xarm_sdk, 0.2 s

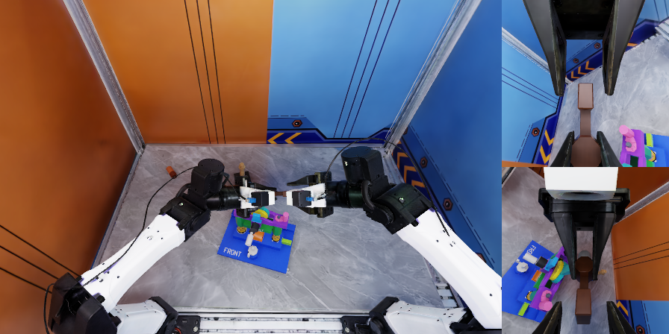R 242 -51 338, 37 78 -50, 76 5 65, 40. L 258 3 314, 27 -93 -26, -77 -4 -64, 24. Camera -135 49 872, 66 1 -75, 1 -100 -1
right.set_servo_cartesian([242.3, -50.8, 337.6, 127.7, -35.3, 130.7])
right.set_gripper_position(375)
left.set_servo_cartesian([257.6, 3.3, 313.8, -112.0, -46.5, -147.5])
left.set_gripper_position(219)

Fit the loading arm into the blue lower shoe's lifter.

right.set_servo_cartesian([248.5, -44.8, 327.8, 128.0, -36.2, 129.4])
right.set_gripper_position(374)
left.set_gripper_position(0)
